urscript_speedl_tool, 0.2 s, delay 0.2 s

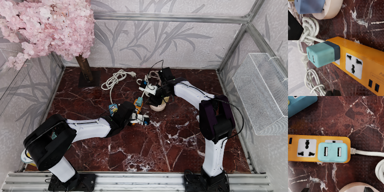R 45 750 504, -58 80 18, 28 -1 96, 56. L -43 760 440, 28 60 75, -21 80 -56, 0. Camera 854, 2 82 57, 100 -2 0

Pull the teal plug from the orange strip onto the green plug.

speedl(in_tool([-0.004, 0.000, 0.001, -0.01, -0.01, 0.00]), a=5) # right
rq_move(98) # right
speedl(in_tool([0.000, 0.000, 0.000, 0.00, 0.00, 0.00]), a=5) # left
rq_move(255) # left
